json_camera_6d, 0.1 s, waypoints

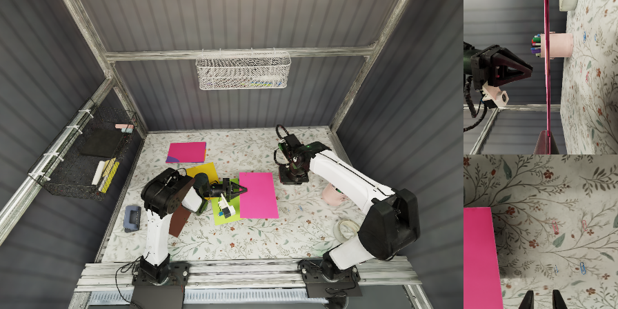R 231 111 762, 2 46 89, 100 -1 -2, 18. L 52 151 788, 100 -2 -1, 2 63 78, 1. Camera 821, -3 -62 -79
{"right": {"position": [0.231, 0.111, 0.762], "rotation": [0.004, -0.887, 0.461, 1.000, -0.007, -0.022], "gripper": 0.018}, "left": {"position": [0.052, 0.151, 0.788], "rotation": [0.010, 0.778, -0.628, 0.022, 0.627, 0.778], "gripper": 0.001}}

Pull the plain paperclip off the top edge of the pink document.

{"right": {"position": [0.177, 0.093, 0.774], "rotation": [0.022, -0.887, 0.461, 0.999, 0.004, -0.039], "gripper": 0.017}, "left": {"position": [0.052, 0.151, 0.789], "rotation": [0.012, 0.776, -0.630, 0.025, 0.630, 0.776], "gripper": 0.000}}
